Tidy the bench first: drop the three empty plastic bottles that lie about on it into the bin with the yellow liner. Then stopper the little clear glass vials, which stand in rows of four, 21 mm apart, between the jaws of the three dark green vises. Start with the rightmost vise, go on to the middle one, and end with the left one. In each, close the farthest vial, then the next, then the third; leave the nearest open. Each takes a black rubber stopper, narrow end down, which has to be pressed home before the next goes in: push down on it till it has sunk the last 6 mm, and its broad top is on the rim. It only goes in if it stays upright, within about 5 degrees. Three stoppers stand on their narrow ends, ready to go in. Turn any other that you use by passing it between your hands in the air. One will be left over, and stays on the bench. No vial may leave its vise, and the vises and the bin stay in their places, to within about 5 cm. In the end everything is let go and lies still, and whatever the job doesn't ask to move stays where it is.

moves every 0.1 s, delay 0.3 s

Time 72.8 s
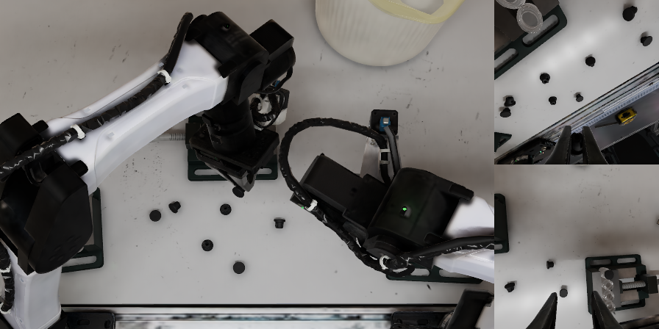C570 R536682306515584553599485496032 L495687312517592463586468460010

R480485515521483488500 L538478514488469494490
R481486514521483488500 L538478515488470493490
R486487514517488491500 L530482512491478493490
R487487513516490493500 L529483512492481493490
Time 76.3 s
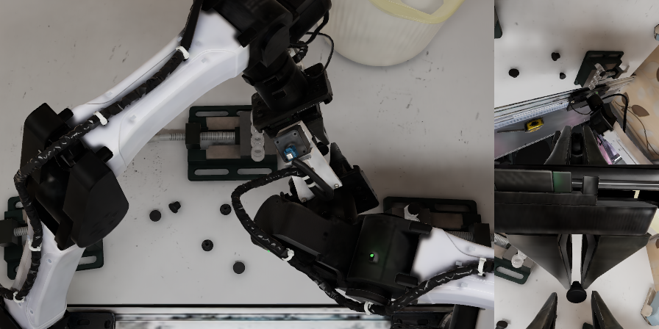C570 R519675316500551586585455527032 L518676321549580465587457525010

R499495500
R499495500
R499496500
R499497500
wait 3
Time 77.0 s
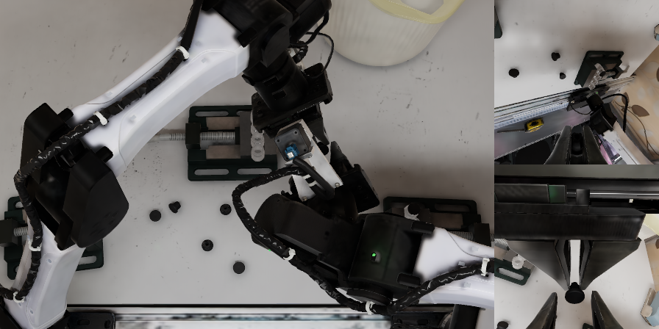C570 R519674317499550586586456527032 L518676321549580465587457525010

hold
R499500500499500500467
R499500500499500500467
R499500500500500500484
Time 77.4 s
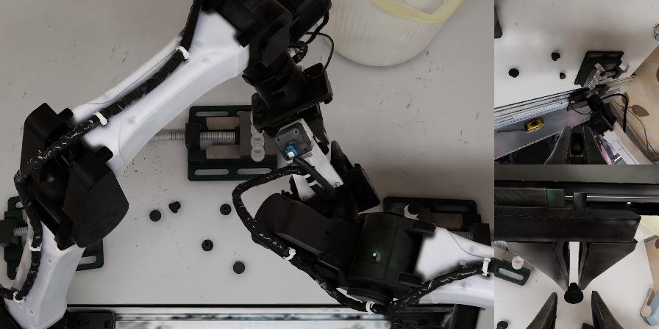C570 R519674316499551586586456527032 L518676321549580465587457525010

R499501500500500500484
R499501500500500500484
L498500500501500501518
L498500500501500501518
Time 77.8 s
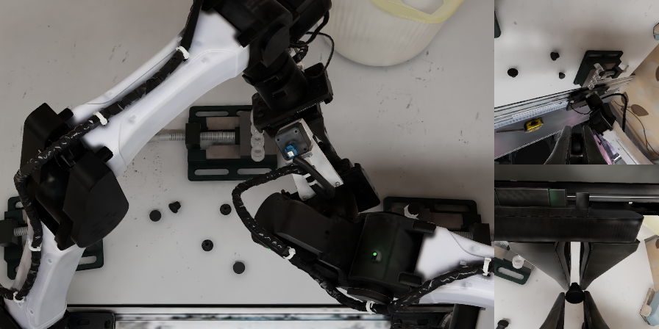C570 R519674316499551586585456527017 L518676321550579465587457525011

L499500500501500501515
hold
hold
hold
R504507496 L493487507
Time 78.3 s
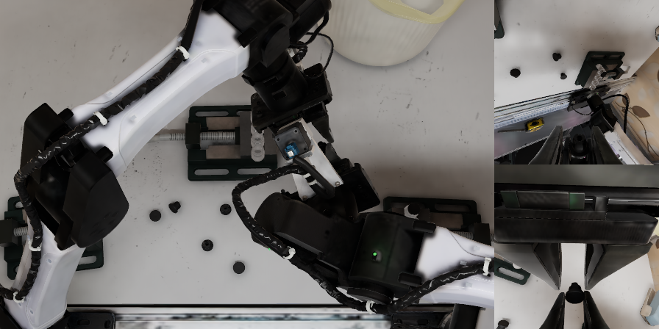C570 R519674316499551586586456527017 L517676321548580465587458525027

R508512492 L485476513
R516519488492502501490 L476481508504505501500
R524523485485505502490 L469498502507509504500
R529522483479506503490 L465523488507512510500
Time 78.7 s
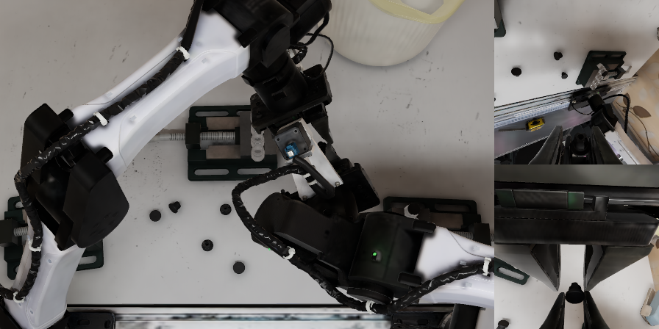C570 R520675316500551586586456527017 L517673321548580465587458524027

R533524481474506503490 L466527481510514510500
R535524481472507503490 L470523481514515507500
R534523479471506504490 L475522483517516505500
R532523478470505504490 L479524485517517504500
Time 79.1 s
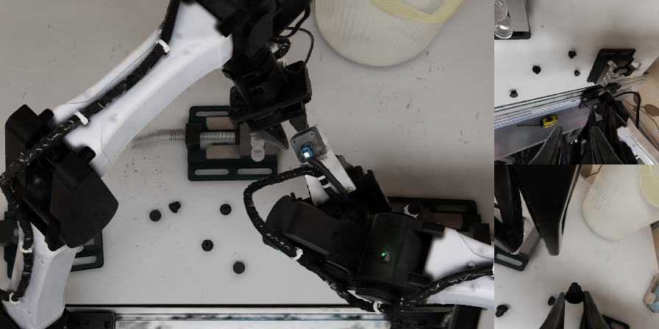C570 R527680313503563578588462528017 L506676319539585464592465516027

R531522477470504504490 L480527487517516505500
R530522476470503504490 L480529489517516505500
R528522474469502504490 L479528489517516505500
R527523474469501504490 L480527489517516505500
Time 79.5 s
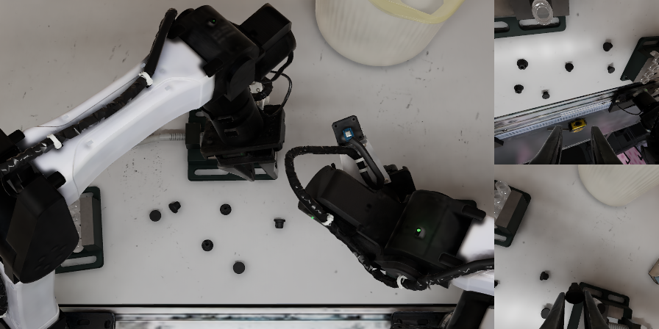C570 R538685311507580559593473526017 L497683310527591469596471497027

R525523473469500505490 L480527489517515505500
R523522473469499505490 L480529490517515506500
R522523472469499506490 L480529490516515506500
R513518475476496505490 L489520498513511504500
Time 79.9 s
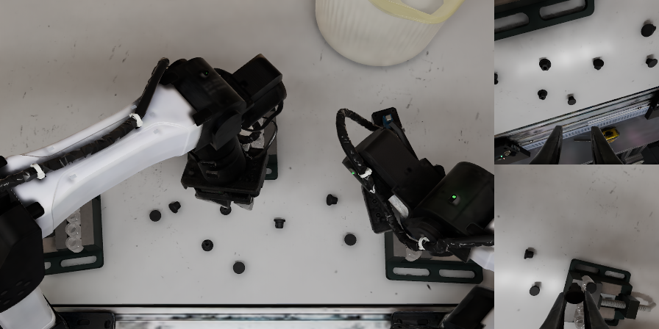C570 R549690307507593536596484521017 L489692302515596478595480478027

R506520478479496505490 L491518500512510503500
R502521480482495505490 L493517501512509502500
R503523480482497504490 L490519497511509503500
R504519482485498503490 L494513499508507503500
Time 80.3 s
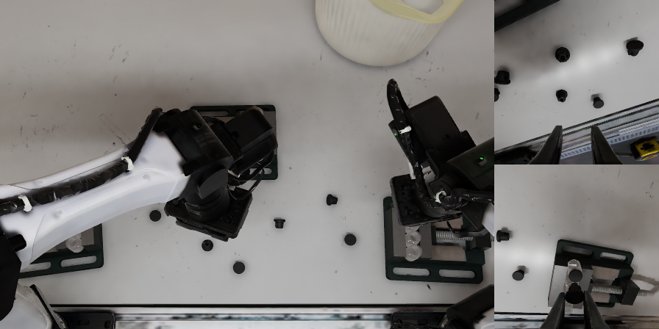C570 R556695304505599515598492519017 L483699297507599487593488464027

R500513484490497503490 L498512504507505502500
R498509486492497503490 L500512506507504501500
R498507486494497503490 L498514503506504502500
R498507486494498503490 L498513502505504502500
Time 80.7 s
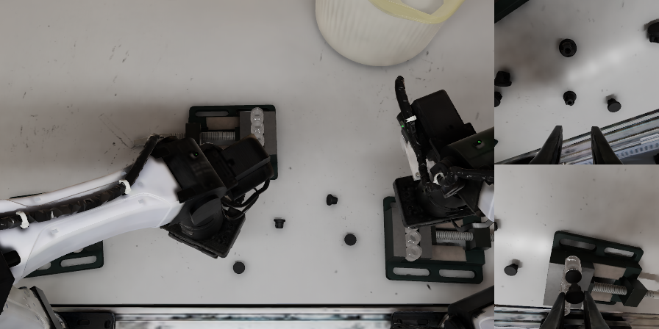C570 R557699303503600504598496520017 L480704294503600493590494457027

R499507487494498502490 L499510503505504501500
R499507487494498502490 L499510504505503501500
R499505489495498502490 L499510503504503501500
R500503492496499501490 L499509503504503501500
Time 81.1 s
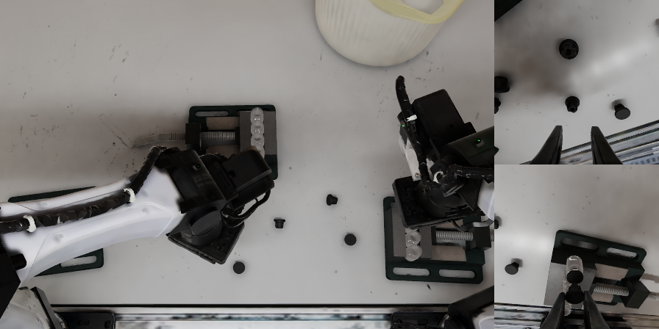C570 R557700302502600503598497521017 L479708294501600496588497453027

R500501494 L500507504503503501500
R500501494 L500505504503502501500
R500501495 L501503504
R500501495 L500503503
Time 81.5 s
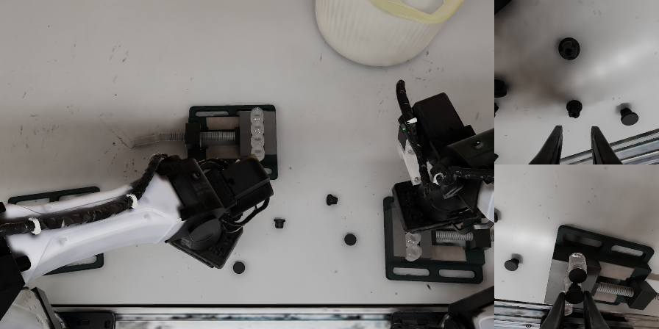C570 R557701301501600501598499522017 L478710293500600498587499451027

R500501496 L500503503
R500501496 L499503503
R500501496 L499503502
R500501496 L499503501
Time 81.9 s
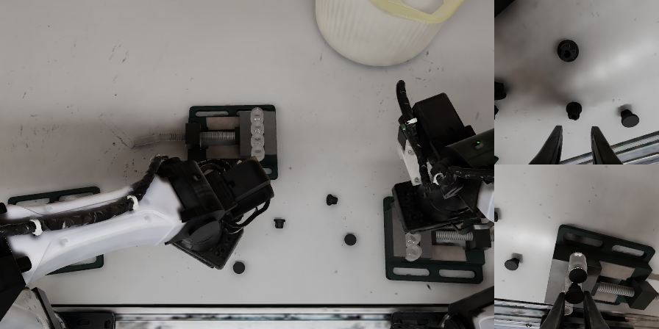C570 R556701301500600501598499522017 L478710294501600500587499451027

R500501497 L499502501
R500501497
R500501497
R500501497
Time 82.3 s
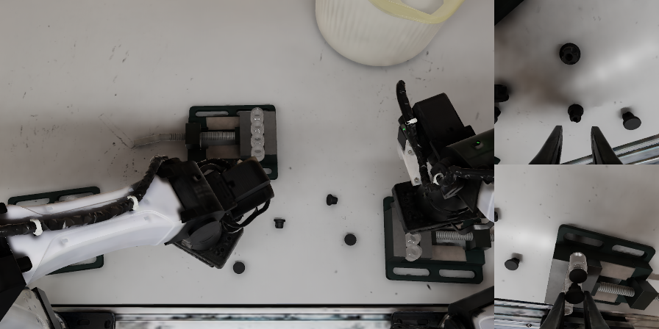C570 R556701301500600501598499522017 L478710294500600501587500450027

R501501497
R501500497
R501500497
R500501497
R500500497
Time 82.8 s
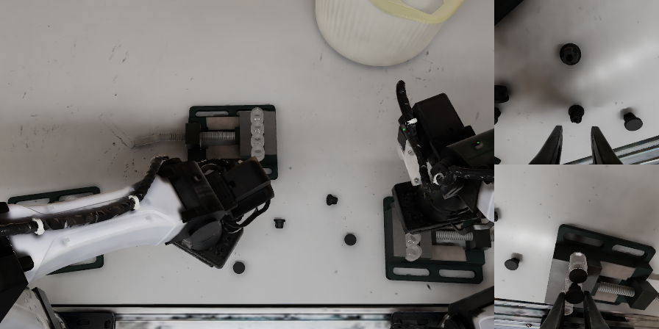C570 R556701301500600501598499522017 L478710294500600501587501450027

R500500497
R501500498
R501500498
R501500498
R500500497
R500500498
R500500498
R501500498
hold
R500500496499499500490
R499500494498498499490
R499500494
R498498508504499499490
R498498511505499499490
R498498511505499499490
R498498511505499500490
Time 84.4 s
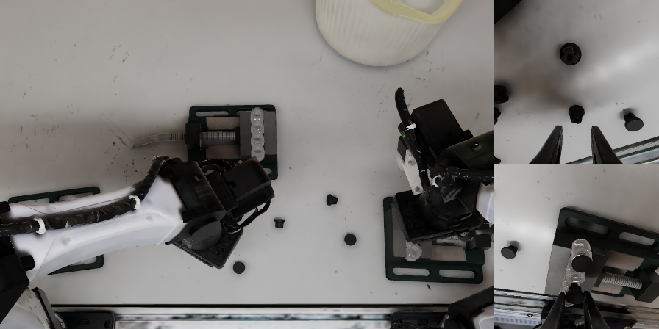C570 R557702296500600494597501522017 L478711294500600501587501450027

R498498511505499499490
R498498511505499500490
R498498511505499500490
R498498510505500500490
R498498510505500500490
R498498510505500500490
R498498510505500501490
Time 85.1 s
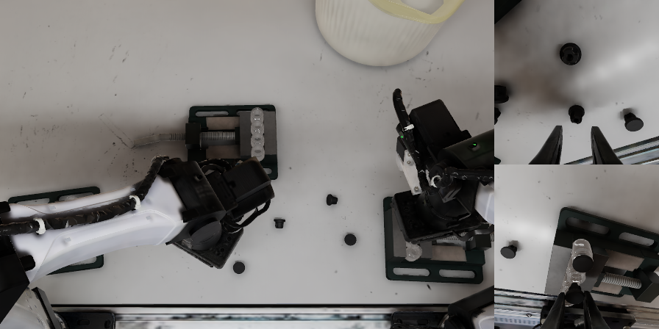C570 R557702296501600494597500523017 L478711294500600501587501450027

R499498509504501501490
R499498509504500501490
R499498508504500501490
R500498506
R501498502
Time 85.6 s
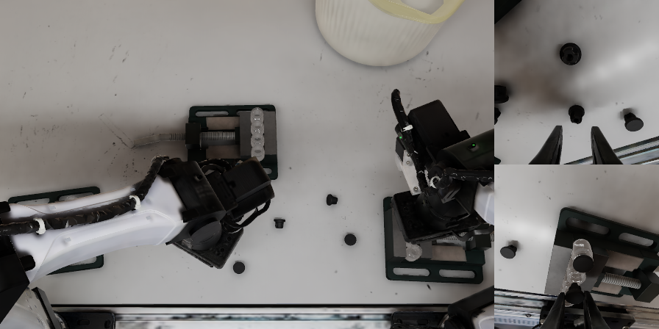C570 R556702297501600495597500524017 L478711294500600501587501450027

hold
hold
hold
hold
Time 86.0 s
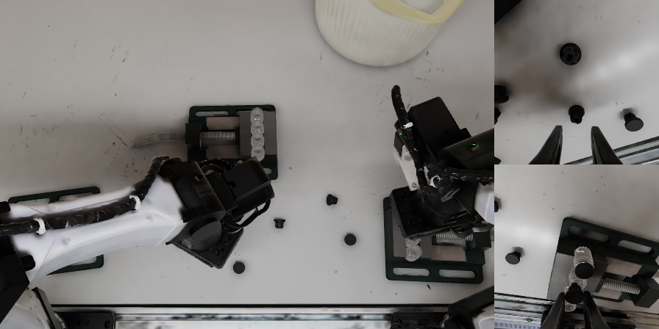C570 R556701299500600498597501524017 L478711294500600501587501450027

hold
hold
hold
hold
R502500501500502499490 L500506500
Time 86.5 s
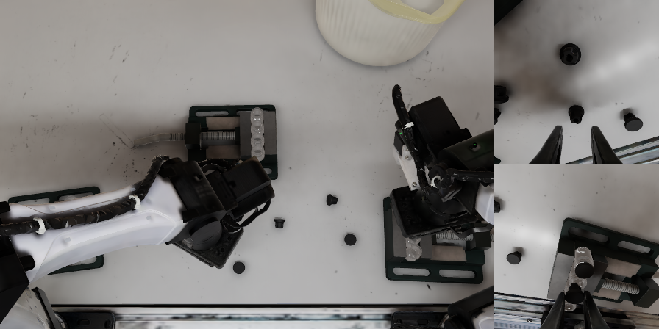C570 R556701299500600498597501524017 L478710294500600501587501450027

R503500502 L500512500
R502500502 L499514500
R501501502 L498515500
R501504500498502499490 L497511499
R502507499496502498490 L497509498
R502507498496501498490 L497506498
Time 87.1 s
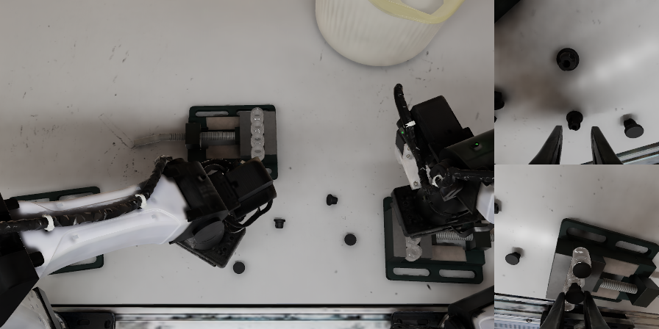C570 R556701299500600499597500524017 L479713295500600501587501450027

R501506498496501498490 L496506497
R501506500500500500490 L495506497
R500508501502499501490 L495506497
R500514501 L495505497
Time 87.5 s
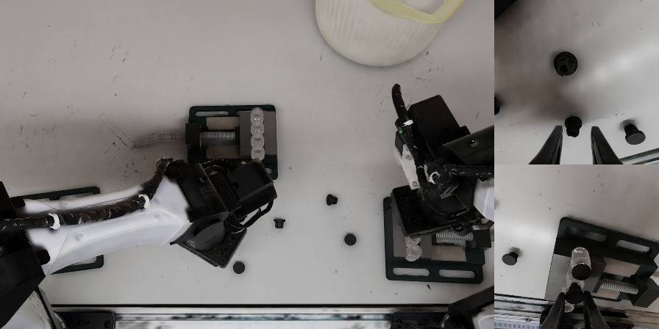C570 R556702299501600496597500523017 L479714295500600501587500450027

R501518499 L497502498
R501520499 L499501499
R501519499
R501515498
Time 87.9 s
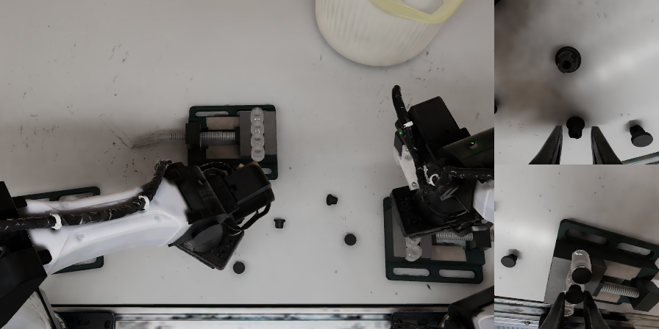C570 R556703299501600498597500524017 L478715294499600501587501450027

R501515498
R501512498
R501509498
R501506498
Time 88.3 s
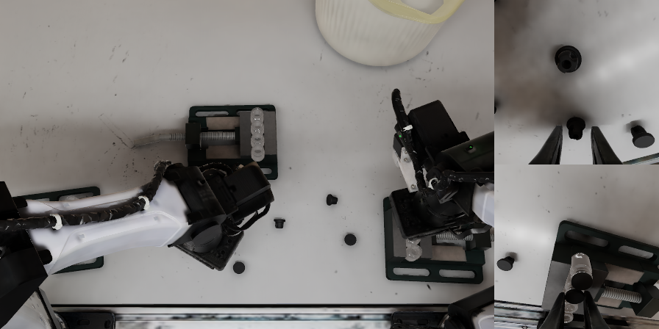C570 R556704299501600498597500525017 L478715294500600501587501450027

R501503498
R501501498
R501501498
R501501498
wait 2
R500501500499501500514 L500499500500500500473
R500501500499501500512 L500499500500500500473
R500501500499501500510 L500499500500500500489
L500499500500500500490
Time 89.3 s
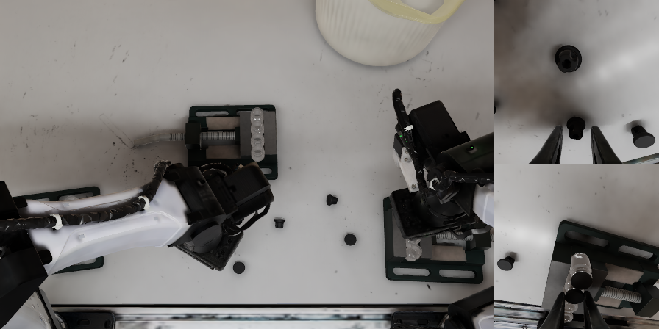C570 R556704299500600499597500524017 L478715294500600501587501450011

L500499500500500500490
L500499500500500500490
R500477500 L500480500
R500454500 L500461501
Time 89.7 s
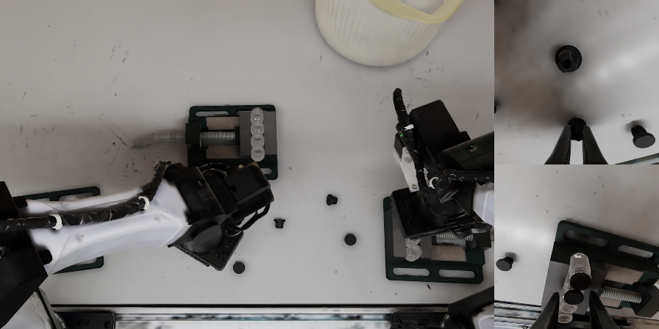C570 R557704299501600498597500524028 L478715294500600501587501450011

R491449502499502508505 L504454504501500490490
R485458499496504515505 L508456507501500481490
R478475493491505520500 L507466508501500476490
R471483493488504524500 L507475509499501475490
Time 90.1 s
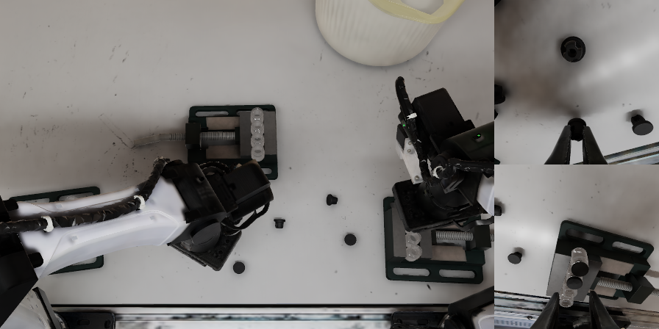C570 R555693303499600501597501524030 L478708294501600501586500450011

R464485497489503527500 L512478510499502473490
R460485501491504529500 L518476513501503471490
R458483502492504530500 L521473514502503469490
R457482504493505531500 L523471515503504468490
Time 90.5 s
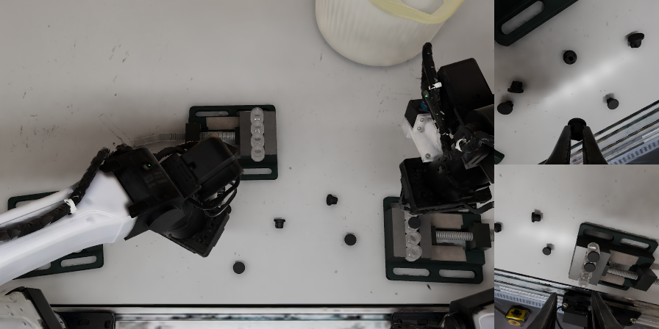C570 R550687303480598494597520515032 L477699297523597501586480452011

R457481507493506531500 L524470516503504467490
R456480509494506532500 L524469516504504466490
R456479510494506532500 L525467516504504466490
R456477511494507533500 L525464516505504465490
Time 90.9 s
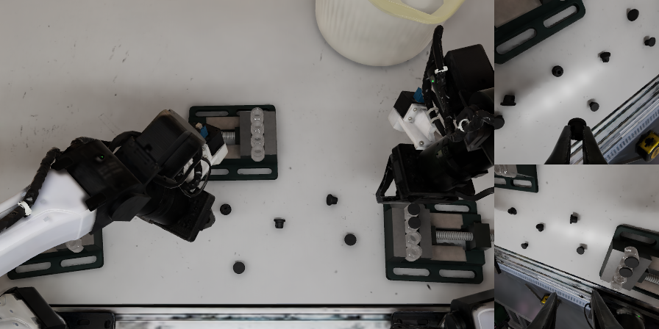C570 R541683304456589489589545508032 L479694301547588500578458454011

R456477511494507533500 L525461518506505464490
R457478510494507533500 L524459518506505464490
R458479509493506533500 L523457518507504464490
R458479509492506533500 L523456517507504463490
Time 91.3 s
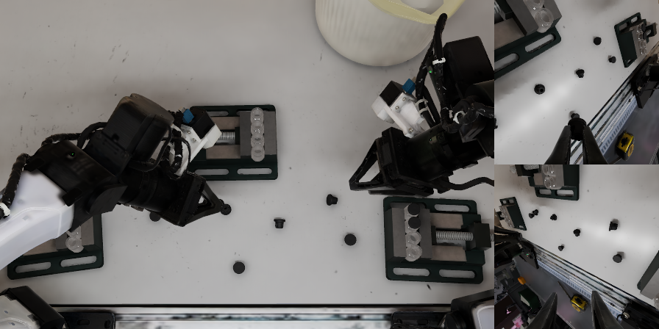C570 R530679307434574489575566499032 L483689305569572500565438456011

R457477509493505533500 L521455517507504463490
R457475509494505534500 L520453518507504463490
R458472509495505534500 L519452519507503463490
R459467510497505535500 L518453518508503464490
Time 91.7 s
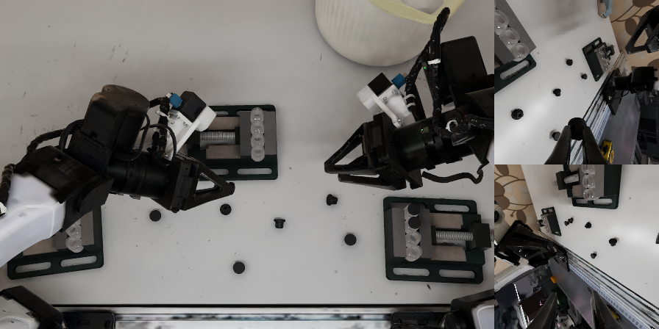C570 R519676311415552492552584484032 L487682309589546501542421456011

R460462511500504534500 L515451517509503466490
R464460510502503532500 L513448516510503470490
R468461508503502530500 L510449513512503474490
R471466504503500525500 L505457507512503481490
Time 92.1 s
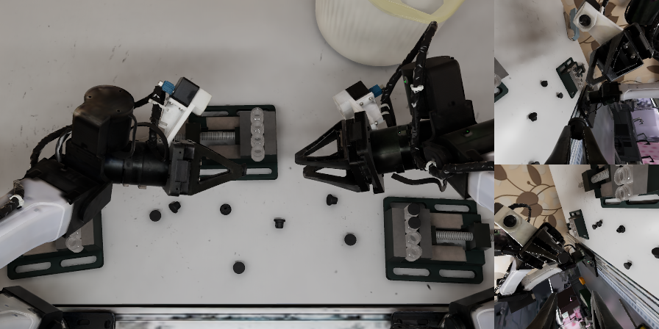C570 R510676313405532497532591473032 L491678314597523502522411459011

R475470501504499521500 L502468502510503487490
R480471499506499517500 L500476500509502491490
R486473500508500514500 L499483500507501494490
R488478499508501511500 L499488500506501495490
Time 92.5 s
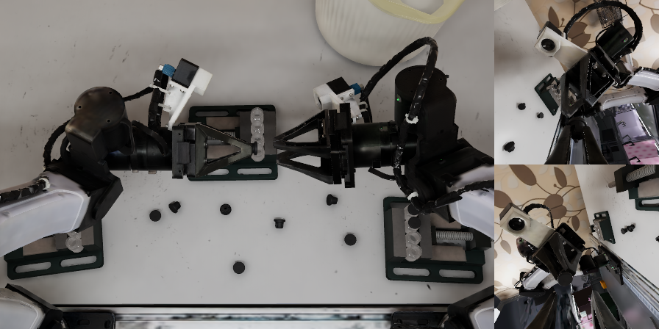C570 R502672316401514499514594468032 L494670317600506502506410456011

R489484498506501509500 L499490500506501496490
R489488497505501508500 L499492500505501497490
R492489497505501507500 L500494500504500498490
R496491496506501505500 L500496500503500499490
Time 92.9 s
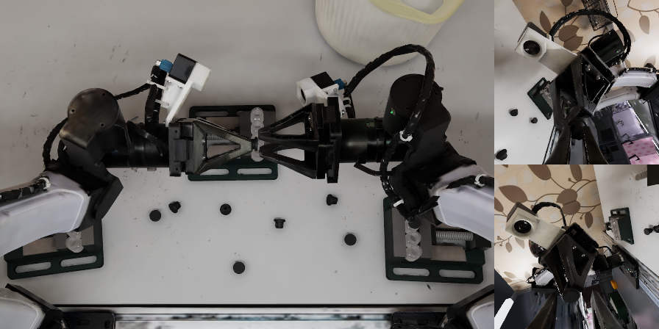C570 R498668317400505500505595469032 L494667317600502501502411454011

R498491496506500504500 L500497500
R499492495506500504500
R499492495506500504500
R499492495506500504500
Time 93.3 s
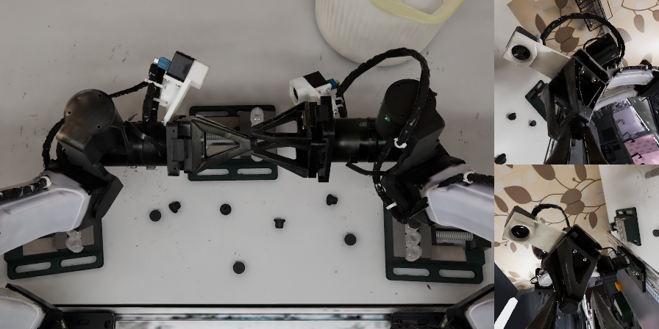C570 R496667318400503501503595469032 L494666317600500501501413451011

R499493495506500503500
R499493497505499503500
R500494498504500502500
R500496499
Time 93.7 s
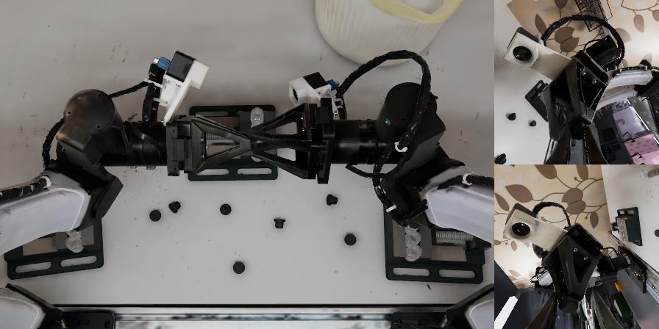C570 R496667317400501501501596470032 L494666317600500501501413451011

hold
hold
hold
hold
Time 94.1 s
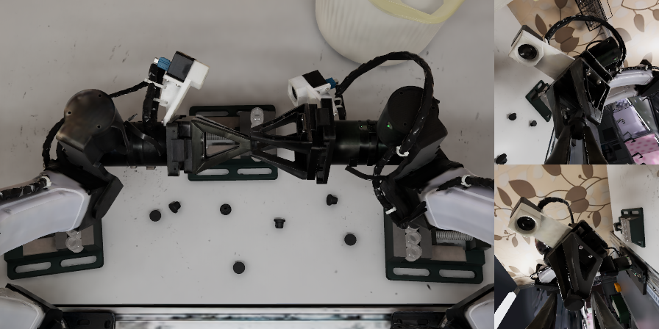C570 R496666316400500500500596474032 L494666317600501501501413451011

hold
hold
hold
R503499501
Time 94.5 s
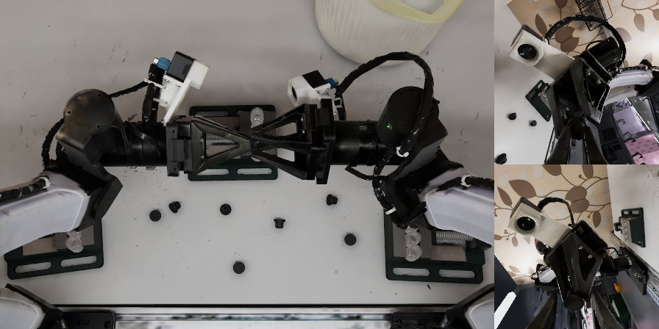C570 R496665316400500501499597474032 L494666317600501501501413451011

R506499502
R506500502
R505501501
R504503501
R504503501
R503503501
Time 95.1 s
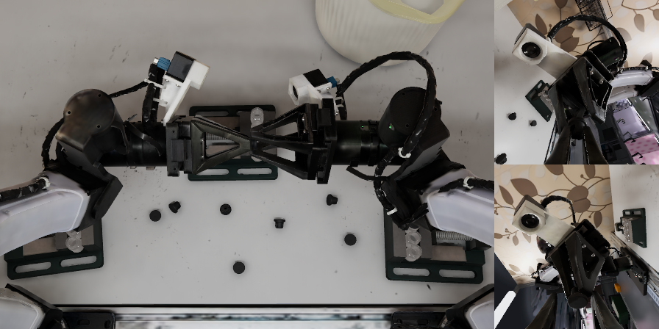C570 R496664316400499501499597475032 L494666317600501501501413451011

R503502501
R502502501
R501502500
hold
hold
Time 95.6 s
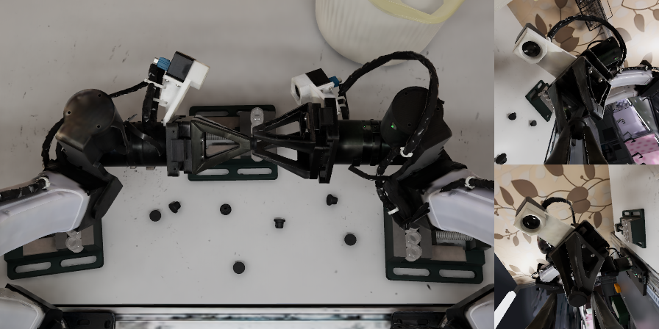C570 R497665316400499501499597475032 L494666317600501501501413451011

hold
hold
hold
R500500501500500500467
